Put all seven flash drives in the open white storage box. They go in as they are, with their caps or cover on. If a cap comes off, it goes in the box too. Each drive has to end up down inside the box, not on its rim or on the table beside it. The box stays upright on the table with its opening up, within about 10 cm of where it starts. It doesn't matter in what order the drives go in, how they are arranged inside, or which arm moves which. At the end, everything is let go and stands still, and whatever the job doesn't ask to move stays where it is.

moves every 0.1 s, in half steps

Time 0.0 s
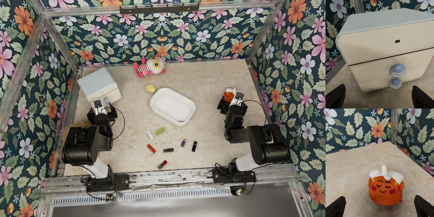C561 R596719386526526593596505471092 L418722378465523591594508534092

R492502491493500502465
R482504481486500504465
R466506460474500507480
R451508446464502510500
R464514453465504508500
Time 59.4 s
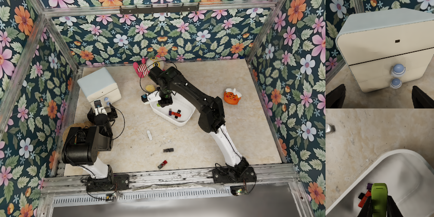C561 R501721380486599501481496598018 L418722378465523591594508534092

R494556536494504508490
R489552527494504508490
R486550517494504508490
R487544510495504509490
R488538508497504507490
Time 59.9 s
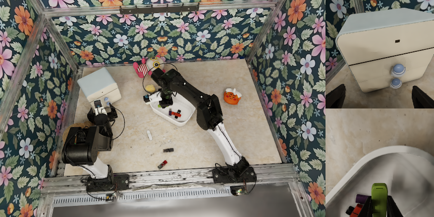C561 R502734384484599496484502599018 L418722378465523591594508534092

R487530510498506509490
R486512512501504508490
R489512507501504508490
R491512505501506508490
R493514502498506509490
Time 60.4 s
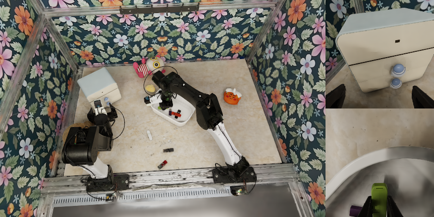C561 R502740385483598495485502599018 L418722378465523591594508534092

R489504507501508511490
R487494510503508512490
R487490507504506511490
R487484507504506511490
R487482507505504509490
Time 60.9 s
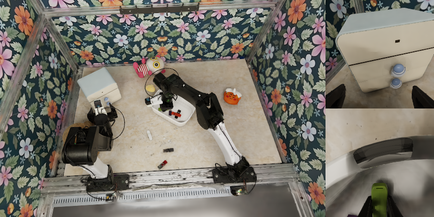C561 R502744385481598494487504599018 L418722378465523591594508534092

R487482507505504509490
R487482507504504508490
R487482507504504508490
R487482507504504508490
R487482507504504508490
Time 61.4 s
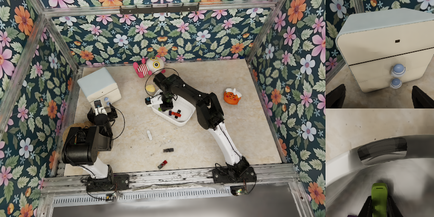C561 R502744385481598494488504599018 L418722378465523591594508534092

R487482507504502508490
R489484504505502507490
R493486502
R497488500
R497488500
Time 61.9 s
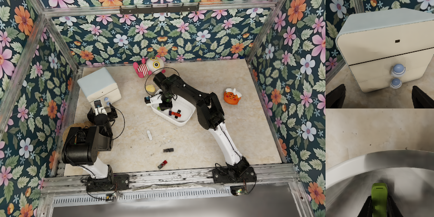C561 R501743386477597496490501599018 L418722378465523591594508534092

R500488500
R501490498
R503490500
R503490500
R503492500
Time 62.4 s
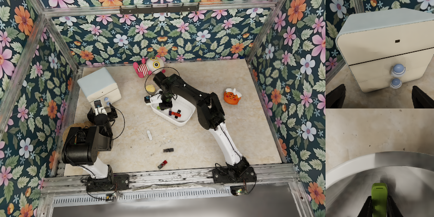C561 R500742386477597497490501599018 L418722378465523591594508534092

R503496497
hold
hold
hold
hold
hold
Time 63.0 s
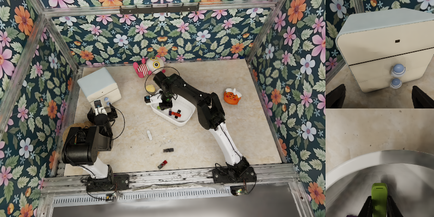C561 R500742386477597497490501599018 L418722378465523591594508534092

R502502501500500500532
R502502501500500500532
R502502501500500500525
hold
hold
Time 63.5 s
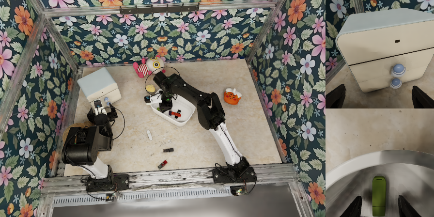C561 R500742386477597497490501599048 L418722378465523591594508534092

hold
R501486498
R501470498
R500432500500498497500
R497398503
R504394475501496493500
R520426437495496483500
